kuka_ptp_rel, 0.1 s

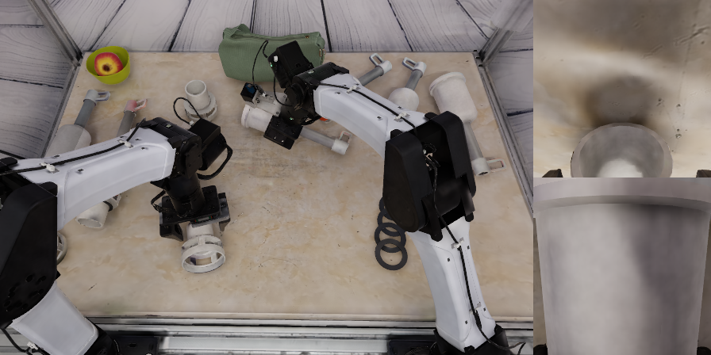R joints 30 139 117 -44 0 -39, 496 -23 42, 36 20 -91, 88 -40 27, 85. L joints -29 105 67 -63 10 -44, 228 145 43, -23 -6 -97, 26 -97 0, 74. Camera 5 1 695, 47 2 -88, 1 -100 -1

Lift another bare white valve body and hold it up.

R: PTP_REL {A1 -0.03, A2 -0.04, A3 0.01, A4 -0.06, A5 0.01, A6 -0.03}
R: GRIP(54.1)
L: PTP_REL {A1 0.01, A2 0.07, A3 -0.02, A4 -0.01, A5 0.00, A6 -0.18}
L: GRIP(34.2)
